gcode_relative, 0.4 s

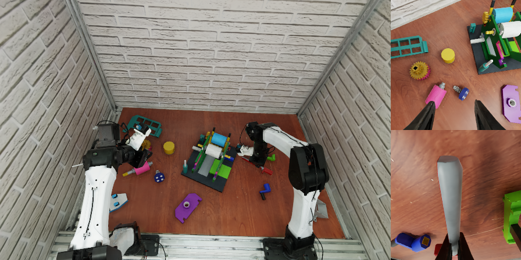R 352 -238 47, -11 -20 -97, 86 -50 0, 9. L 286 274 249, 58 -37 -73, -53 -85 0, 49. Camera -111 93 905, 61 -2 -79, 2 -100 4

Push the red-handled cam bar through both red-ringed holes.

T1 G91 G1 X-0.9 Y0.0 Z-0.1 A0.2 B-0.2 C0.1 S0.0
T2 G91 G1 X0.0 Y0.0 Z0.0 A0.0 B0.0 C0.0 S49.5
